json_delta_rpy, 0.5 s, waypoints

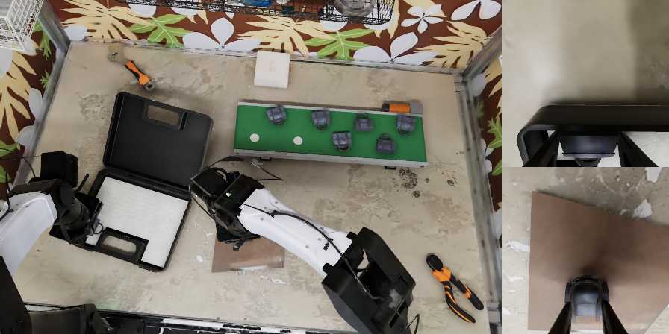R 237 21 37, 0 -1 -100, 24 -97 1, 29. L 224 375 24, 1 9 -100, 98 -22 -1, 55. Camera 62 -3 875, 37 2 -93, 8 -100 1

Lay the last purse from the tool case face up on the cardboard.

{"right": {"position": {"x": 0.2, "y": 0.0, "z": 0.9}, "rotation": {"roll": 0.7, "pitch": -2.3, "yaw": 0.1}, "grip": 0.70}, "left": {"position": {"x": 0.1, "y": 0.2, "z": 0.2}, "rotation": {"roll": 0.2, "pitch": -0.1, "yaw": 0.3}, "grip": 0.37}}
